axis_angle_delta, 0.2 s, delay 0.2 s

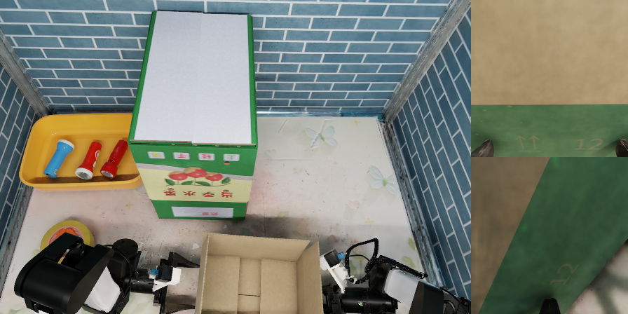R 148 -210 52, 13 87 -48, 45 -48 -75, 0. L 181 69 54, -8 -98 -17, -100 8 -1, 92. Camera -5 5 963, 52 -5 -85, -2 -100 4

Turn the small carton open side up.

right position: 0.4 -0.8 0.4; rotation: 0.19 -0.98 0.00 2.5
left position: 0.1 0.8 0.1; rotation: -0.38 -0.86 -0.33 2.2; gripper: 9.3
